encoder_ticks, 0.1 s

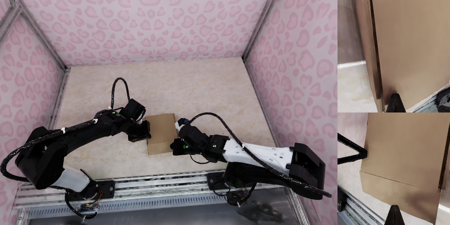R joints 57 59 26 -15 -3 54, 147 -59 87, 32 59 -74, 19 -81 -56, 0. L joints -42 88 51 -32 19 -50, 208 45 73, 4 -47 -88, 7 -88 47, 0. Camera -128 -24 857, 50 -3 -86, -7 -100 0
2698,2722,2348,1877,2018,2658,0,1571,3049,2634,1680,2263,1484,0

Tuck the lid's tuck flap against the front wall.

2704,2729,2339,1885,2029,2670,0,1569,3070,2627,1706,2264,1488,0
